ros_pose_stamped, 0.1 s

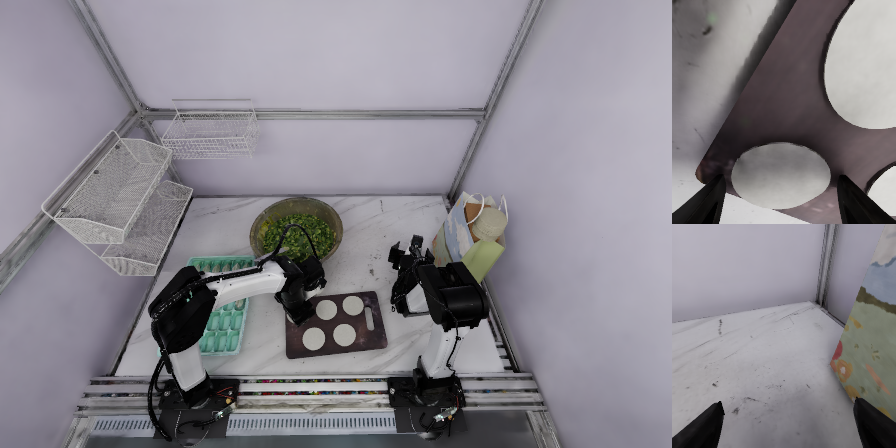R 412 -328 83, 92 -33 -19, -33 -94 2, 93. L 213 60 26, -2 2 -100, -76 -65 0, 75. Camera -131 -60 876, 64 -1 -77, -1 -100 0
right_pose: {position: {x: 0.4125, y: -0.3279, z: 0.0832}, orientation: {x: 0.762, y: -0.122, z: 0.625, w: 0.116}}
right_gripper: {position: 0.0926}
left_pose: {position: {x: 0.2129, y: 0.0598, z: 0.0263}, orientation: {x: -0.909, y: 0.417, z: 0.012, w: 0.005}}
left_gripper: {position: 0.0750}

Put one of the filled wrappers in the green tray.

right_pose: {position: {x: 0.4125, y: -0.3280, z: 0.0834}, orientation: {x: 0.762, y: -0.122, z: 0.625, w: 0.116}}
left_pose: {position: {x: 0.2155, y: 0.0585, z: 0.0213}, orientation: {x: -0.908, y: 0.419, z: 0.007, w: 0.002}}
left_gripper: {position: 0.0691}
